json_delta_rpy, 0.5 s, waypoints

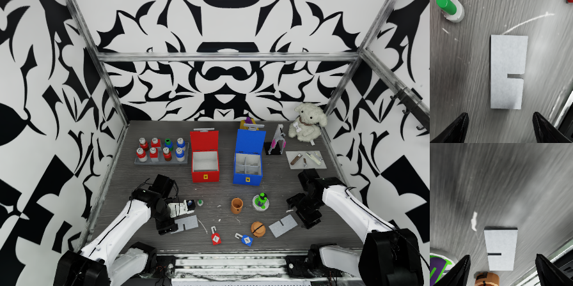R 168 -272 57, -4 8 -100, -90 -45 0, 72. L 153 228 60, 7 -19 -98, -96 -27 -2, 72. Camera -128 72 892, 63 -1 -78, -1 -100 1

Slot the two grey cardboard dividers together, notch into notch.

{"right": {"rotation": {"roll": 0.0, "pitch": 0.0, "yaw": -0.1}}, "left": {"position": {"x": -9.6, "y": 7.0, "z": -3.2}, "rotation": {"roll": 1.7, "pitch": 1.6, "yaw": -1.9}}}
